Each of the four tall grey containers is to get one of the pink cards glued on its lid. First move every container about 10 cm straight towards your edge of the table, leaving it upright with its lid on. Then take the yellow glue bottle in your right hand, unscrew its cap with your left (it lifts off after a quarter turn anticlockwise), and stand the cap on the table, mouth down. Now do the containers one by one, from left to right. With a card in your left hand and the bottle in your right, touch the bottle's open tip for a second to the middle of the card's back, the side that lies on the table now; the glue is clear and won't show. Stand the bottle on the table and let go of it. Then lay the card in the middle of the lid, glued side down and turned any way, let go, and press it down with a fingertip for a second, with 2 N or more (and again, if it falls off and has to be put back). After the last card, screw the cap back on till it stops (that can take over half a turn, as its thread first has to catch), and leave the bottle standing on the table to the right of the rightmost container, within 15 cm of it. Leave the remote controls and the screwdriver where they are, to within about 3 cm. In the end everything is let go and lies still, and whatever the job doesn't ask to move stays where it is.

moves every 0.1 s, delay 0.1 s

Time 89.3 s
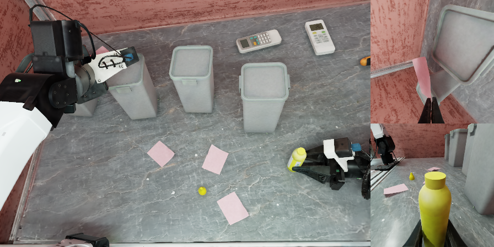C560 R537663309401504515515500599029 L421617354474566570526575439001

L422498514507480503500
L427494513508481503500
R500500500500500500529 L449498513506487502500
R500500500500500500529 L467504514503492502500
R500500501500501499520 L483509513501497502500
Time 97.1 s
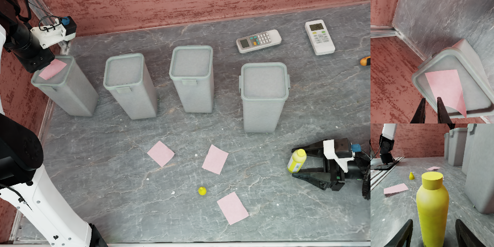C560 R538663308401505515515501599056 L390625369476592533554540426013

L503523495493501499500
L503521496494501499500
L503520494494501499500
L503517495495501499500
L503514496496501499500
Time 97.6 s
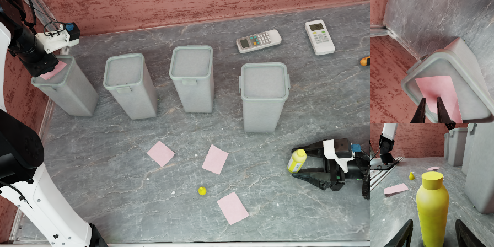C560 R538663308401505515515501599056 L390629368477593529554537425013

L503513497496501500500
L503512497496501500500
L503512497496501500500
L502512497496500500500
L502512497497500500500
L502512497497500499500
L502511496496500499500
L502511495496500498500
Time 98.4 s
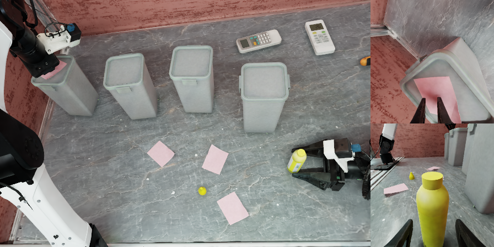C560 R538663308401505515515501599056 L390629369476592530554538425013

L502511495495500498500
L502511495495500498500
L502511495496500498500
L502511495496500498500
L502511495496500498500
L503511496495500498500
L503511495495500498500
L502511495495500498500
L502511495495500498500
L502511495495500498500
L502511495495500498500
L502511495495500498500
L502511495495500498500
L502504497497500499500
L502497498499500499500
L502486498502500500500
L501475499505500500500
L502465497508500501500
L503455495510500502500
L507447491513499502500
